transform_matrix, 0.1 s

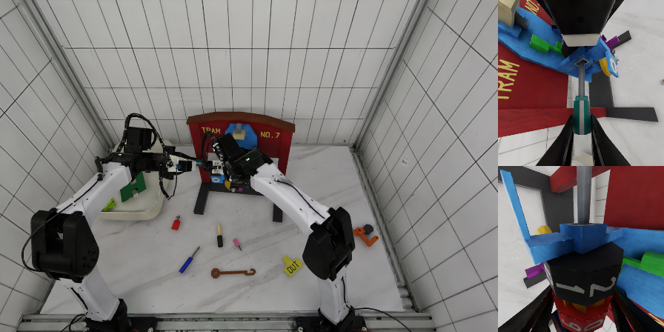R 425 -51 229, 69 -6 -72, 72 -7 69, 70. L 447 124 225, 41 -76 -50, -71 8 -70, 22. Camera -120 -62 880, 64 0 -76, 0 -100 0
right matrix: 0.094 0.718 0.690 0.425 0.996 -0.075 -0.057 -0.051 0.010 0.692 -0.722 0.229; gripper: 0.070
left matrix: -0.574 -0.709 0.411 0.447 -0.643 0.080 -0.761 0.124 0.507 -0.701 -0.502 0.225; gripper: 0.022

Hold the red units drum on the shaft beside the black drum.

right matrix: 0.094 0.718 0.690 0.425 0.996 -0.075 -0.058 -0.051 0.010 0.692 -0.722 0.229; gripper: 0.086
left gripper: 0.000
